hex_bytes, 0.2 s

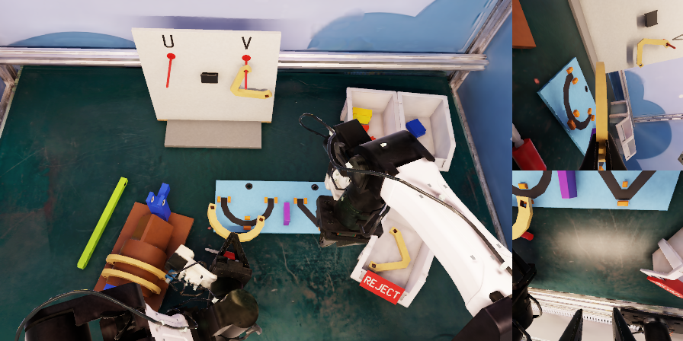R 159 707 248, -17 97 -15, 98 17 -1, 25. L -19 787 272, 9 18 98, 28 -95 15, 8. Camera 859, 3 88 48, 100 -3 0

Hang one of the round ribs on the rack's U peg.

81E72E82381980D9B9BA78077FD801800800800FFF
